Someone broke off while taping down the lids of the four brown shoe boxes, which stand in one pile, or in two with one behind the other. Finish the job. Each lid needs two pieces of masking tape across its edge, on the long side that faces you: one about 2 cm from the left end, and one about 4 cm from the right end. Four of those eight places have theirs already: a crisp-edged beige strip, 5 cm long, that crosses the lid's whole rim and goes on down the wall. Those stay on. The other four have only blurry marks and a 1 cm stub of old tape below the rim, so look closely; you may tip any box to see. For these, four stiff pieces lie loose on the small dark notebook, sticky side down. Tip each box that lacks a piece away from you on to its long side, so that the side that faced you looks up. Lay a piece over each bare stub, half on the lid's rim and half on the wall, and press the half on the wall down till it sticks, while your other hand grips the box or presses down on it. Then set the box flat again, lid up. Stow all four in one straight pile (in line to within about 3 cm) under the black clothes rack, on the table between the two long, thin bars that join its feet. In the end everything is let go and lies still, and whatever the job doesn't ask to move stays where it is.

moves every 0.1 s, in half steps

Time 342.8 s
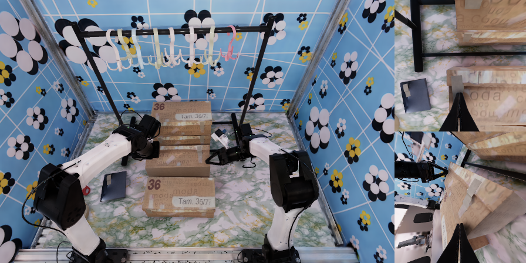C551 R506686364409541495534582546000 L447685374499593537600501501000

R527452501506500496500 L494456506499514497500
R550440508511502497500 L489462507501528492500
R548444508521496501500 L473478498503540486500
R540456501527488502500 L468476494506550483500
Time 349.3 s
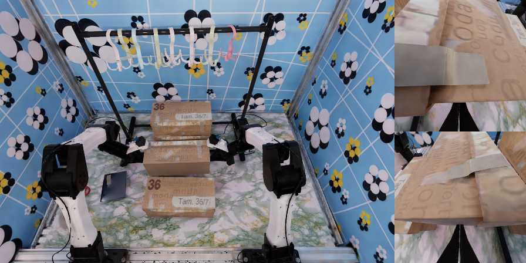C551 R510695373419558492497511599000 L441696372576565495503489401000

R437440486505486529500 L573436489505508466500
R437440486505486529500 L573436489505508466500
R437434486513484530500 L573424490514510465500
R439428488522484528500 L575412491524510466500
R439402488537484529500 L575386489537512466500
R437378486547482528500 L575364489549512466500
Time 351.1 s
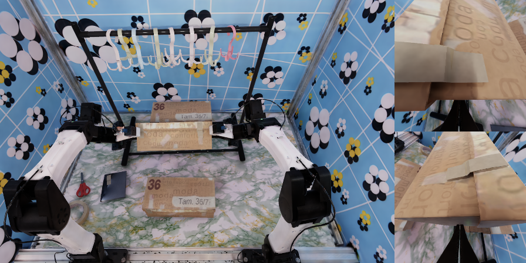C551 R510659379417550524497452588000 L441659378575556535504549413000

R448364525566478516500 L575354514563526481500
R446382516556478516500 L575370504554526482500
R449392525556476516500 L578376513556528483500
R449404538556476514500 L581382523558528483500
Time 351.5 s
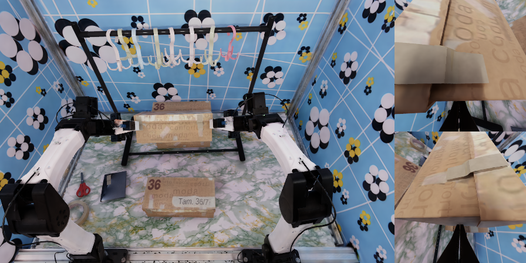C551 R510651385417546532497439579000 L441651384575550544504562422000

R448406554563476514500 L585388543564530483500
R444418566566476516500 L587400556566530484500
R443436570565474513500 L589420563566530486500
R443444570567474514500 L589428563568530487500
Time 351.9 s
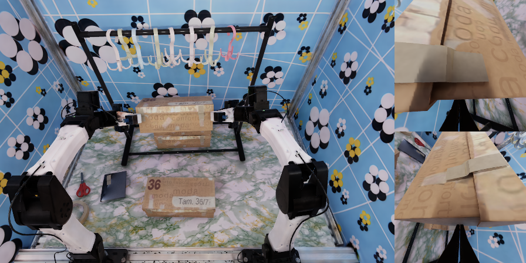C551 R511646398417536542497422562000 L442646397575539554503579439000

R442440567570474513500 L589424561571528488500
R441438563573474514500 L591418557575528489500
R443438563574474512500 L589418557578526492500
R444440561577472511500 L589420557580526493500
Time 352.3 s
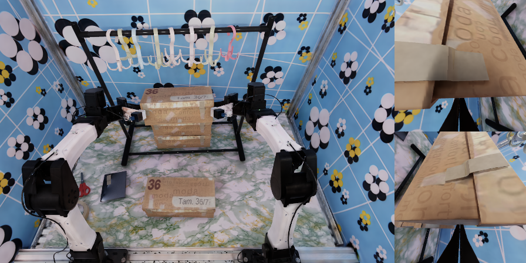C551 R512647413417526550498410543000 L443647410575527561502590457000

R438462547571470509500 L591444543576528494500
R433482530566470509500 L594466529571528494500
R430482506554470508500 L593466506558528496500
R429498487540468507500 L592478484546528496500
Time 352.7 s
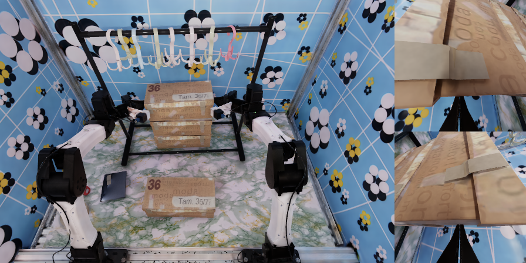C551 R513651423417515554498403524000 L444652420575516564501597475000

R428514474528468505500 L594490472533530496500
R430528468515470505500 L591504467523528495500
R433538467507472504500 L589518466514528496500
R454520479506482502500 L563502475511518497500
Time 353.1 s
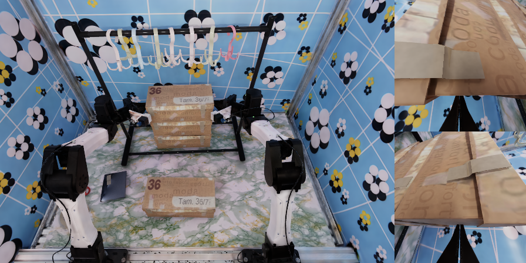C551 R513656424416513553498402521000 L444656421575513565501598480000

R472504489506488502500 L541498484507510498500
R473506491504490501500 L539498485505508497500
R489504496504494501500 L524500491504504499500
R499502502504498501500 L510500495504500499500
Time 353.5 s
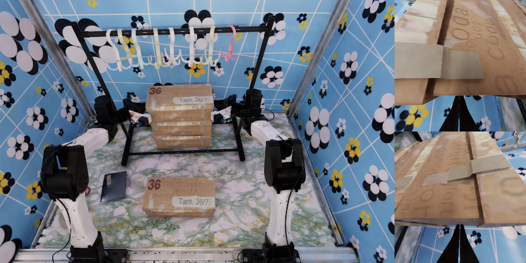C551 R513656424416513553498402520000 L444656421575512565501598481000

R509502505504502501500 L501500498503498499500
R512500508 L496500501503496499500
R519498506 L488498498
R523492508504506499500 L487496496
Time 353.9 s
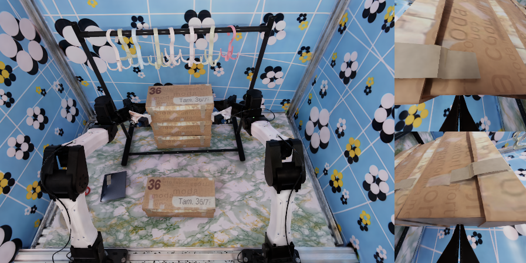C551 R513656423415513552498402521000 L444656421575513565501598480000

R522492505504506499500 L483496494
R525488506504506499500 L478490495504494499500
R530484506504508499500 L478486495504494499500
R534478507506508500500 L480480496506496500500
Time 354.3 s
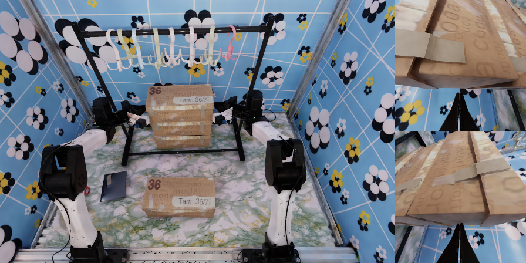C551 R514657422415513551498403522000 L441659421575514565501597478000

R529478508506508500500 L485474495508496501500
R523474508508508501500 L491472495508496501500
R517474506509508499500 L497470497511496499500
R516474508509508499500 L497468497511496499500
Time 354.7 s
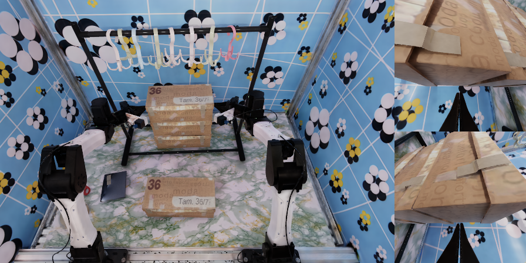C551 R515658422415514551498403523000 L440660420575515565501597476000

R516472508509508499500 L499466497511496499500
R516472508509508499500 L499466497511496499500
R515474507509508499500 L499466497511496499500
R512480508506508500500 L498470499511496499500
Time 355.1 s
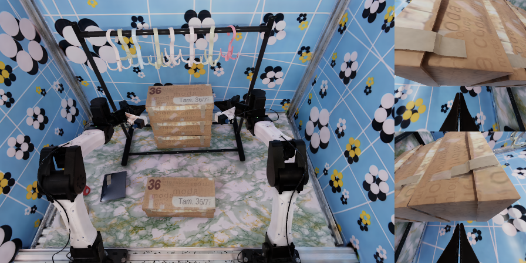C551 R517655422416513552499402521000 L440657420575514565501598479000

R508490509504506499500 L497480501506496500500
R504498508 L499494504
R501500504 L499504504
L499504502
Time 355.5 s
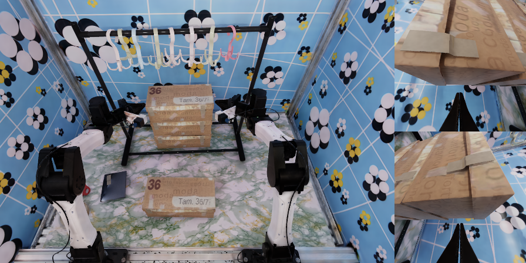C551 R517655423417512554499402520000 L439655420574512567501598481000

L500504500
L502504501
L502504501
L502504501
L500504500
L500504500
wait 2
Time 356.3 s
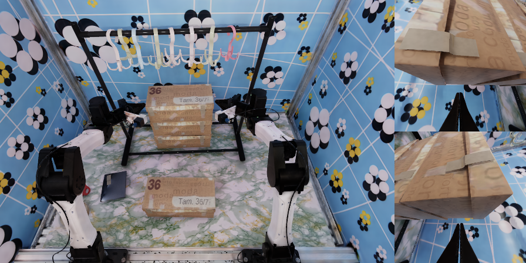C551 R517654423417512555499402519000 L439655420573512567501598481000

hold
hold
hold
hold
R507516479496498501500 L499512478498502499500
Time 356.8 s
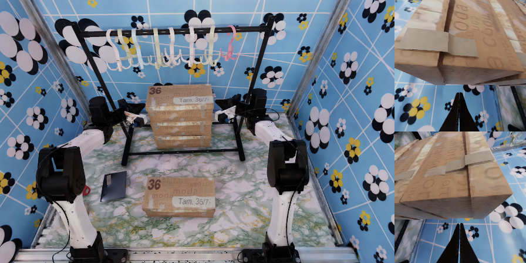C551 R517654423417512555499402519000 L439656420573513567501598480000

R516528459489496503500 L497524459496504499500
R520542435482494503500 L495536437492506497500
R522532421480494504500 L492528428495508496500
R516518419484494505500 L490518429499508497500
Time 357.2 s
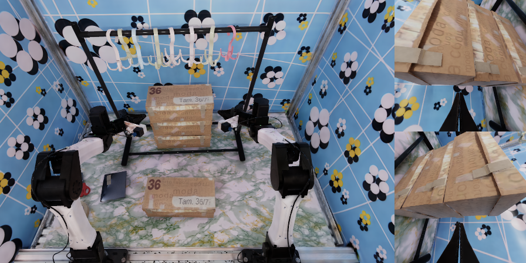C551 R521664415417518552499405531000 L439665411575518564502596472000

R509516417484494505500 L490518427499508497500
R503524415479492506500 L493522426497508497500
R502530418477492505500 L495526427494508498500
R500534418475492506500 L495528427492508497500
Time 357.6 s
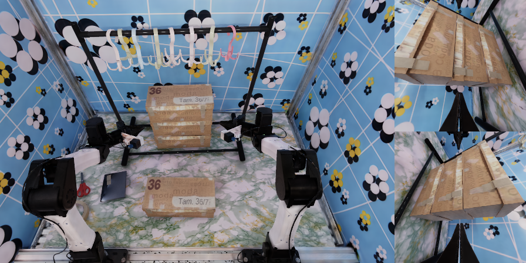C551 R522668402415521549500408539000 L438671399576521561503594465000

R499538415473494506500 L497530427492508497500
R499540415473494506500 L497532427490510499500
R497540413471494505500 L500534424488510498500
R497542413470494507500 L501536422488512498500
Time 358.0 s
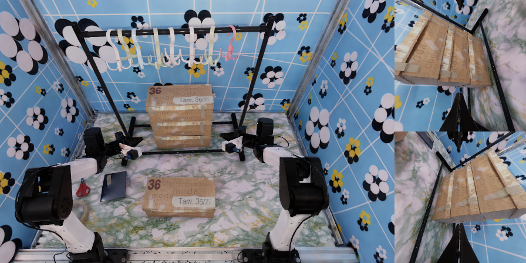C551 R522674392414525545500412548000 L437676389577524558503591459000

R497542415470494507500 L501540420486512497500
R495544414470492507500 L503544421482512496500
R495544414470492507500 L504544419480512496500
R495544414470492507500 L504542419480514496500
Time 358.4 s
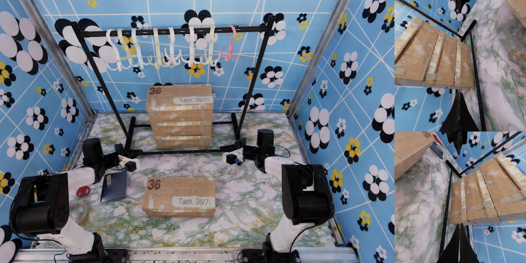C551 R521682378413529540500420560000 L437684376580529552503586448000

R495544412470494507500 L504542417480514496500
R495546412470494507500 L505544415480514496500
R495544414472494508500 L507544416480514496500
R495544414472494508500 L504544417480514496500
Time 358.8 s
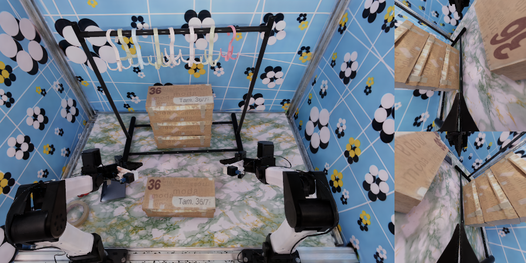C551 R521690366412533535500427569000 L438691365582534546501579439000

R495544412472492508500 L504544419483514494500
R495542414472494508500 L503542421485514495500
R495542412472494508500 L506542418487512494500
R495542412474494508500 L507540420492512493500
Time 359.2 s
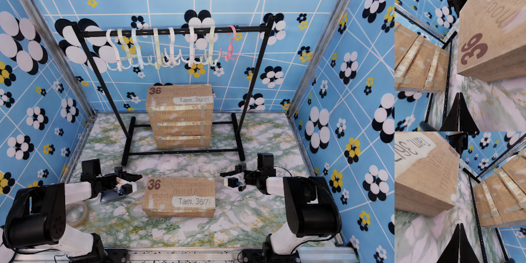C551 R521696356411535530500435576000 L437697355583537540499574433000

R496540417476494509500 L506536424496510494500
R497526438480494508500 L505522447497510495500
R498518449485494508500 L506514456500508494500
R496514454487496506500 L507510460500506494500
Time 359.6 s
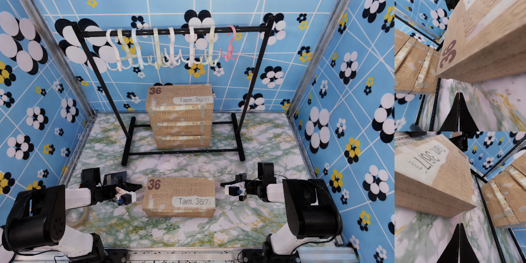C551 R521702347411536526501443582000 L438703346584539537498571430000

R496518448485496506500 L506514456498504493500
R497518451487496506500 L506510464500504494500
R496512461489496507500 L505506472501504492500
R497508465491496508500 L506502477503504492500
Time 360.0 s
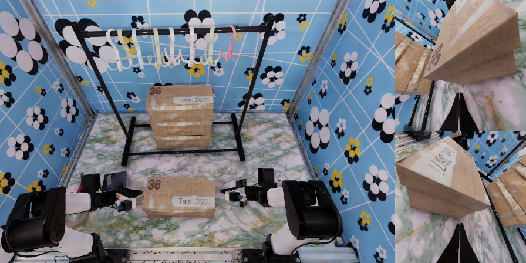C551 R521705341411537524501447585000 L438706341584539536498570428000

R496506467491496508500 L506502477501504492500
R498506468491496508500 L506504477500504494500
R498508468492496506500 L506502477500504494500
R497508470492496506500 L506502477500504494500
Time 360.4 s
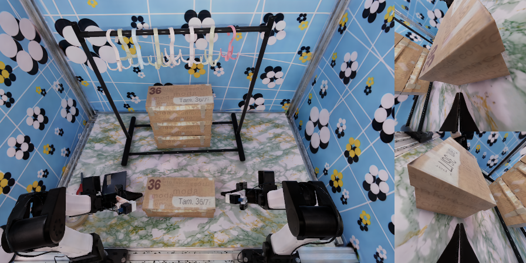C551 R521707339410538524501448586000 L438708339585540536498569428000

R496506473492496506500 L504500480501504492500
R495502477494496506500 L504496487503504492500
R496500480494496506500 L504494489503504492500
R496500480494496506500 L506496489501504492500
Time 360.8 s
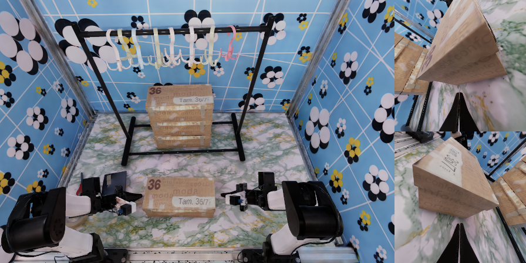C551 R521707338410538524501449586000 L438708339585539536498570428000

R496500482494496506500 L506496487500504494500
R496500482494496506500 L506496487500504494500
R497500482494496504500 L504498489498504493500
R498502487494498504500 L503498492
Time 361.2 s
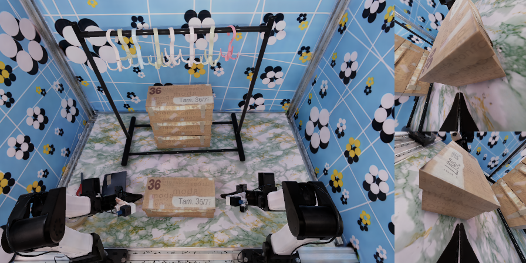C551 R521707337409536522501449586000 L438707338586537535499571429000

R499502491 L501500496
R499502496
hold
hold
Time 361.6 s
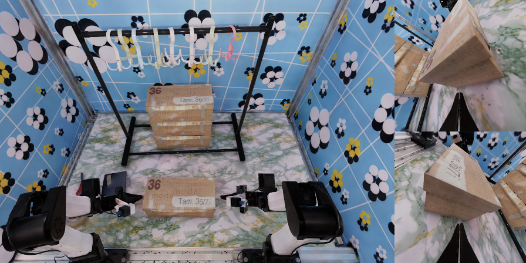C551 R520707336409535521501450587000 L439707337587536535499570429000

hold
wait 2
L499498504
L499498504
R485500508 L508498507504496501500
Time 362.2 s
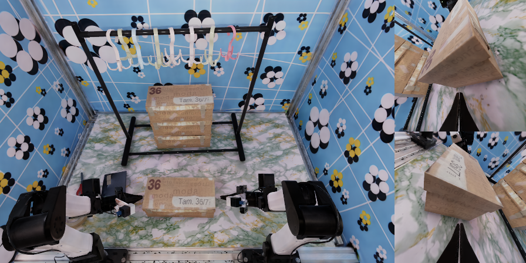C551 R520707336409535521501451587000 L439707337587536534499569428000

R470498513503502499500 L520498509504492501500
R461500510 L530500504504492501500
R458502507505502497500 L534500501503492503500
R469502511505504497500 L525498508505492504500
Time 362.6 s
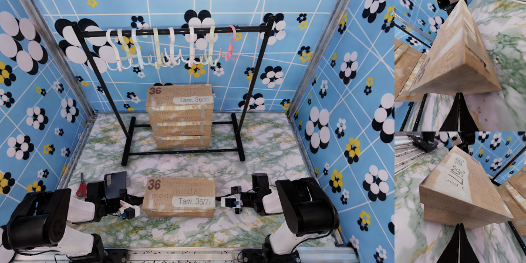C551 R514708335408535518499453589000 L444708335587536533499569427000

R477498513505504497500 L518498510505492504500
R485492508508500501500 L514494503502496501500
R480488497509494503500 L519490487501504496500
R475480487510486508500 L526484473499514489500
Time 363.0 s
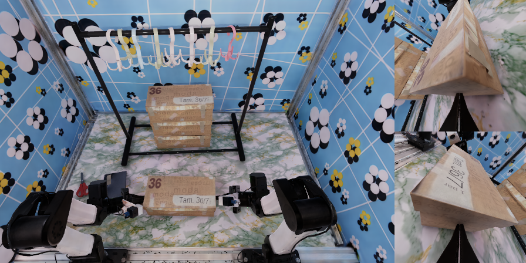C551 R514708336409536520501454589000 L445708336586537536501569428000

R469474479511478512500 L532478460499522483500
R470464477511478512500 L532468462499526478500
R469454479511478512500 L531458464500528475500
R467428485516478514500 L531432470504530474500
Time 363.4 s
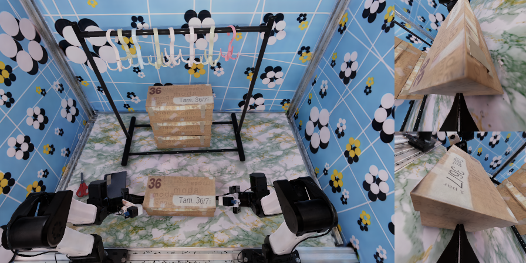C551 R514707335409536520501455589000 L445708336586537535501568427000

R466402495523476514500 L529408476513530475500
R467412498523478514500 L530414478515528475500
R468436489516478514500 L532438468508528475500
R470466475509478511500 L533466458499528477500
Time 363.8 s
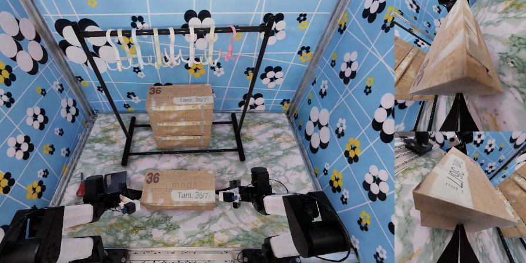C551 R513699338408534522501449586000 L444701338587534537501572431000

R471472473507478511500 L533470458499528477500
R470470475509478511500 L532466460501528477500
R470470477511478512500 L532464462503528478500
R470468477513478513500 L533462463505528478500
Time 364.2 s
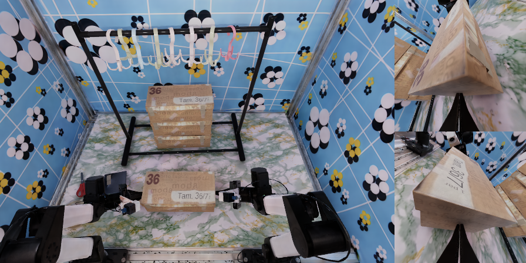C551 R513700338408534521501450587000 L445701337587534536501570429000

R469466479513478513500 L533462465505528478500
R469468479513478513500 L532460466508526477500
R469466479513478513500 L532460468508526477500
R469466479513478513500 L532458468508526477500
R469468479513478513500 L532460468508526477500
R470466471500478513500 L532450462497526478500
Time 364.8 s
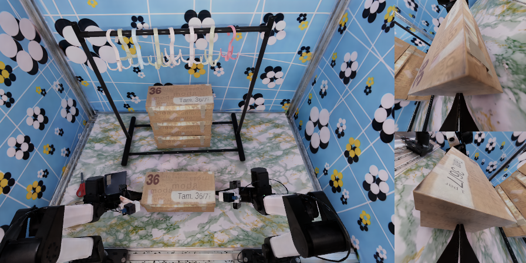C551 R513700337408534521501451587000 L445702337587535535501569428000

R470464463487478513500 L532442456485526476500
R470458463474476515500 L531438458470524477500
R470450469465476516500 L532444462459522476500
R468450475458478518500 L532454462449520477500
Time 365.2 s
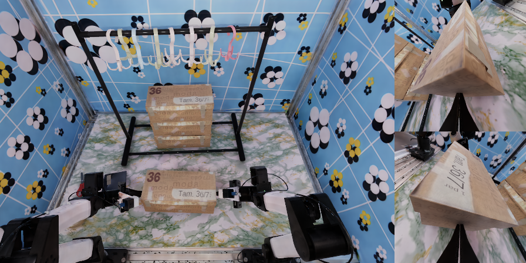C551 R513699337409539516501464593000 L445697337587538530501560420000

R469452473453478520500 L530462459442518477500
R470452471449480521500 L530464459440518478500
R470450471448480523500 L529464463442516479500
R468444475450482523500 L528460465444514479500
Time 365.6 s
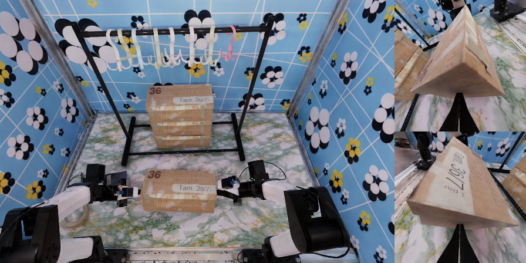C551 R513699337410543506502490599000 L444695337588543519502537407000

R468442477451482526500 L528460467443512481500
R466440480451484528500 L527460469443512481500
R466438482451486528500 L526460473443510481500
R465436486452488530500 L523462474442510483500
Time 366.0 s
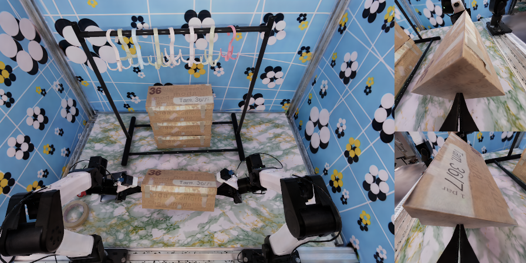C551 R513698337410544495502516599000 L444693338589545508502513401000

R463436490452490530500 L523464476442508483500
R462436494451490532500 L522466478442506485500
R461436496451492532500 L520470477442506485500
R460436499451494532500 L520472479439504486500
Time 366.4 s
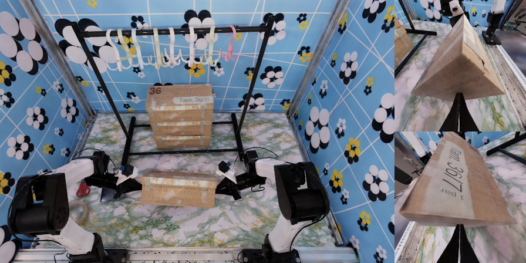C551 R512698338410542486503538593000 L444691339589545498502491400000

R460436499453496533500 L519474481439504486500
R460438501453498533500 L518476483439504488500
R459440503453500533500 L518476483436502489500
R458444505453502533500 L518478483436502489500
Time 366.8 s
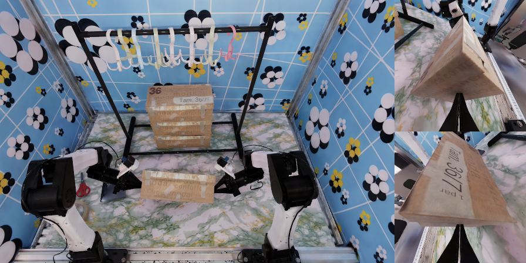C551 R511698339410536475503562579000 L443691341590541486502464407000

R458446507452504530500 L519480481435502491500
R458452511455506529500 L518486483435502491500
R457456515455508527500 L518490485437502494500
R456480517470508528500 L521514488454506498500
